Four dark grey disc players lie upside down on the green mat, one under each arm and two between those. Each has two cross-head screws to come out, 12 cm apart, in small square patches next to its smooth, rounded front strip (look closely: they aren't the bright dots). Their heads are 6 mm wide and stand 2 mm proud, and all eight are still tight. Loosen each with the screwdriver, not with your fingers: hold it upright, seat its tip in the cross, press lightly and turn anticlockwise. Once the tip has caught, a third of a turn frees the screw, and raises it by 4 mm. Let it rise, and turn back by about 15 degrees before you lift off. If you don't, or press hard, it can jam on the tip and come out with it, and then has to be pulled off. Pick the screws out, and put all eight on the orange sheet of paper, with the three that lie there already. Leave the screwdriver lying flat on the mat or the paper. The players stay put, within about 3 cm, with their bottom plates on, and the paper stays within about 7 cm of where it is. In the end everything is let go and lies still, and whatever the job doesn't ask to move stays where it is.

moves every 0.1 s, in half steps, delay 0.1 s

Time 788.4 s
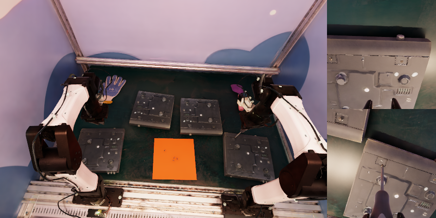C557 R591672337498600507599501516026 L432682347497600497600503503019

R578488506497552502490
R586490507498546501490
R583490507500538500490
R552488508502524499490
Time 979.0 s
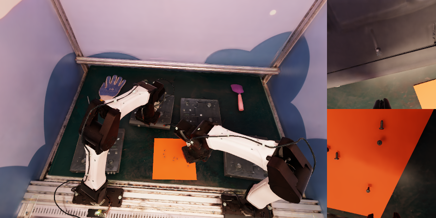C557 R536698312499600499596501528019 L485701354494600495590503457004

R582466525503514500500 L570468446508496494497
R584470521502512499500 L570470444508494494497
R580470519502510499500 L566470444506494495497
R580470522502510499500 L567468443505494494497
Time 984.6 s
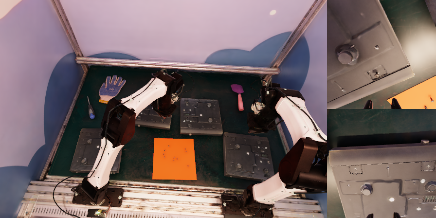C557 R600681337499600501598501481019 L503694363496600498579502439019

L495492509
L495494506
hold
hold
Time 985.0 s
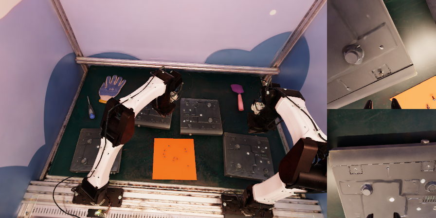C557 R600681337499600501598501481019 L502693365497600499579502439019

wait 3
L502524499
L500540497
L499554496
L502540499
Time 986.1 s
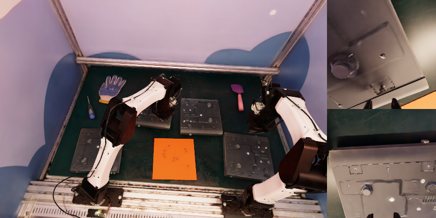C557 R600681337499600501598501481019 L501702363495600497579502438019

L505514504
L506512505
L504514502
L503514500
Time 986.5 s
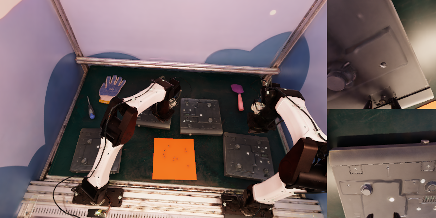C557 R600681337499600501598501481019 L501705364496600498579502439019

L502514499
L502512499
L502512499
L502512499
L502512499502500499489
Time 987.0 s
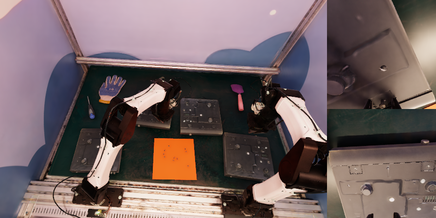C557 R600681337499600501598501481019 L501705364496600498579502439019

L502512499502500499489
L503512498502498499494
L502512496
L502512496
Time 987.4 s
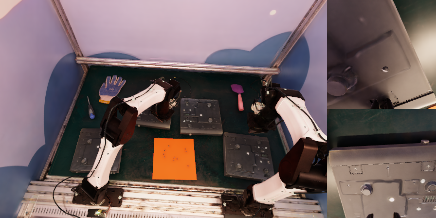C557 R600681337499600501598502481019 L501705364496600499579502439008

L502512496
L500512497500500500492
L500510497500498500492
L499510498
L499510498
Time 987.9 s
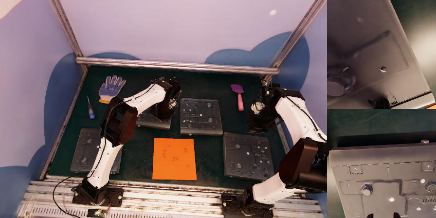C557 R600681337499600501598502481019 L501705364497600499579502439004

L499512498
L499512498
L499512498
L499512498
L499510498
L499510498
L497510500
L497512500
L497512500
L499504498
L499496498
L499486498
L499476498
L500460500
L502446499
L502450493
L503460485
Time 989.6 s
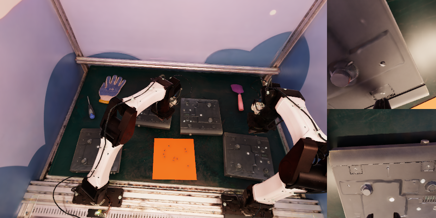C557 R600681337499600501598502481019 L502701365497600499579502439004

L514468456
L530466434
L530466437
L536462435506498495497
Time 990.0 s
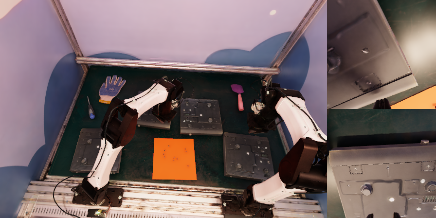C557 R600681337499600501598502481019 L505702356494600495578502437004

L536460439508496494497
L536464432508494494497
L544466426508496494497
L546468422508496494497
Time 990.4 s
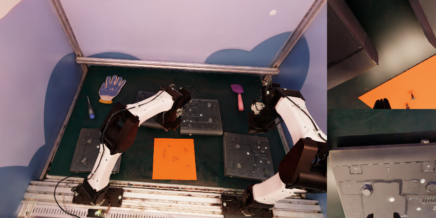C557 R600681337499600501598502481019 L509701345493600496578503437004

L544470426508494494497
L535476440508492494497
L528482451507492492497
L518494468507492492497
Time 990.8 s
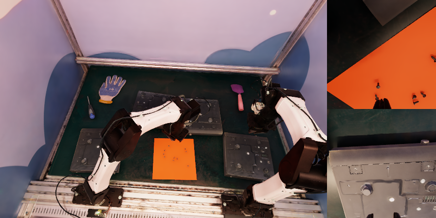C557 R600681337499600501598502481019 L515701334493600497577503436004

L516502478507492492497
L513524487507494492497
L514544495507496492497
L512530499507496492497
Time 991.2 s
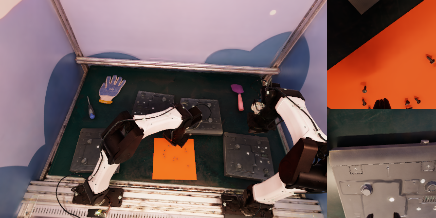C557 R600681337499600501598502481019 L515707331493600497578504438004

L514524502507498492497
L515524503505498494497
L510520500
L506514498
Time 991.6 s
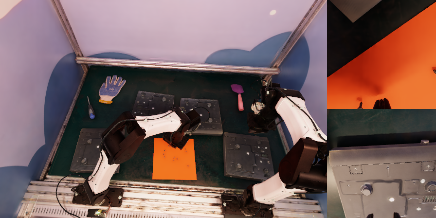C557 R600681337499600501598502481019 L516711332495600498579503438004

L504508495502498499517
L502504493500498500517
L500504493501498502513
L501502494
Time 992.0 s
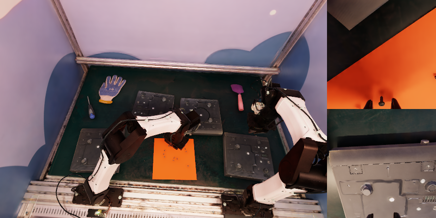C557 R600681337499600501598502481019 L517712332496600499579502439019

L501502494
L499500496
L499460498
L497418500
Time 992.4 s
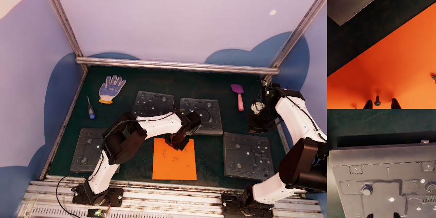C557 R600681337499600501598502481019 L517712331496600499579503439019

L495402504502492499500
L489398506502484496500
L468414504502478496500
L454428505502474499500
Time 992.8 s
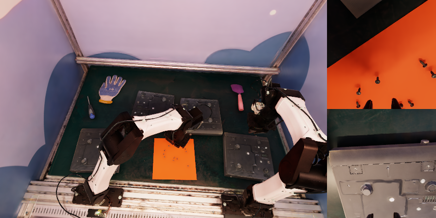C557 R600681337499600501598502481019 L517703331495600498582503443019

L433440514502474499500
L412452517502474499500
L408460515502478499500
L411460515502480496500
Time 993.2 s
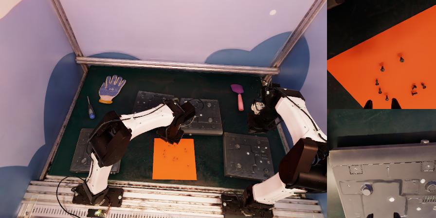C557 R600681337499600501598502481019 L505698333495600497589504454019

L415458517504484495500
L419462517504486495500
L419464519505486496500
L418464518503488498500
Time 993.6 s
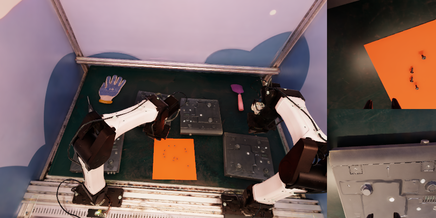C557 R600681337499600501598502481019 L492695336495600497593503465019

L418466515503488498500
L414466513503488498500
L410466511503488498500
L415468510502490499500
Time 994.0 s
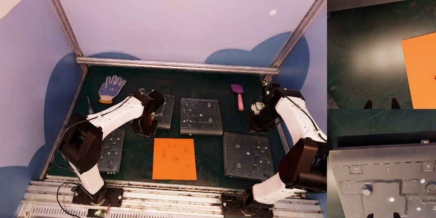C557 R600681337499600501598502481019 L479692339496600497597503474019

L415468510502490499500
L415470510502490499500
L416472506502492499500
L415470507502492499500
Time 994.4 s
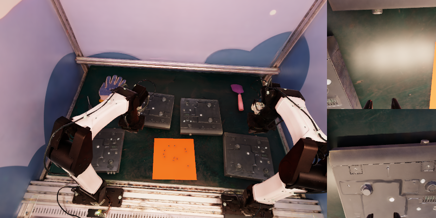C557 R600681337499600501598502481019 L465690342497600497599503484019

L412470507502492499500
L415470507502492499500
L414470506503492500500
L418468505503492500500
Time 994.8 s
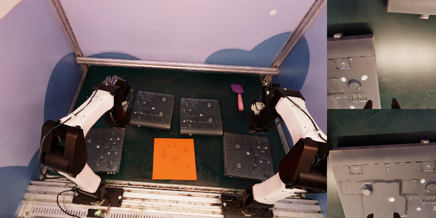C557 R600681337499600501598502481019 L452688344497600496600503493019

L422468507504494499500
L446470506
L456466509507500500500
L460466510507500500500
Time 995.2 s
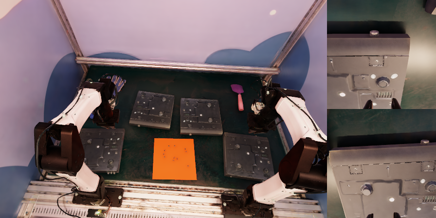C557 R600681337499600501598502481019 L442687345498600494600502499019

L460466510507498500500
L460468510507496500500
L470472508
L475474507
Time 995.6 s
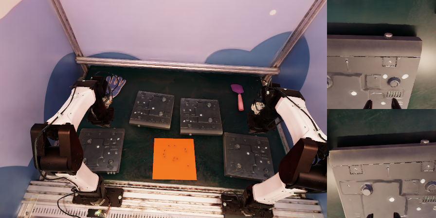C557 R600681337499600501598502481019 L436685346498600495600502503019

L478476507506500501500
L476476508
L476476508
L478478507503500500500
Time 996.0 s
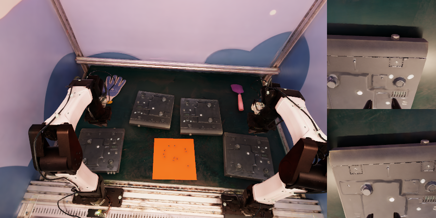C557 R600681337499600501598502481019 L433684346498600496600502504019

L484480505
L488482504
L492486503
L492488503
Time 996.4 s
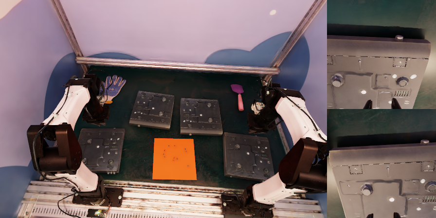C557 R600681337499600501598502481019 L432684347498600496600502504019

L492488503
L492488503
L494488505
L497492502
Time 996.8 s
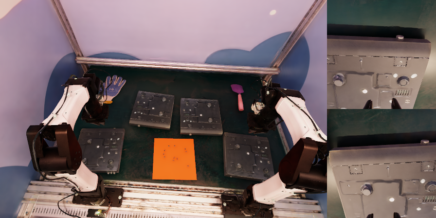C557 R600681337499600501598502481019 L432682347498600497600502504019

hold
hold
hold
hold
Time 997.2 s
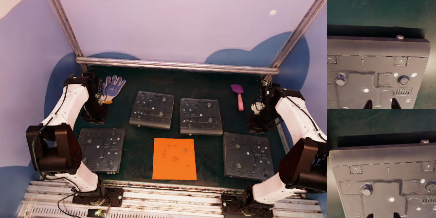C557 R600681337499600501598502481019 L432682347498600497600502503019

hold
hold
hold
hold
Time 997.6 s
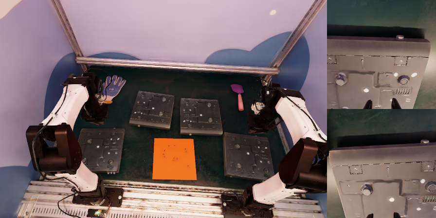C557 R600681337499600502598502481019 L432682347498600497600502503019

hold
hold
hold
hold
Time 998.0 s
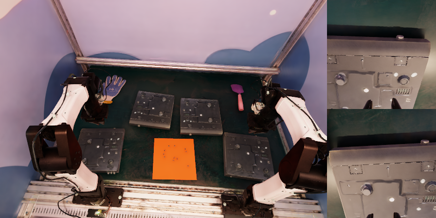C557 R600681337499600502598502481019 L432682347498600497600502503019

hold
hold
hold
hold
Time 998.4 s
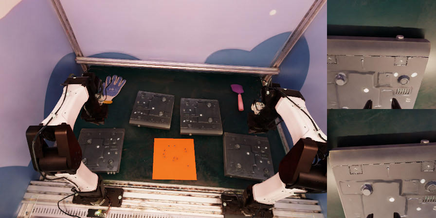C557 R600681337499600502598502481019 L432682347498600497600502503019

done
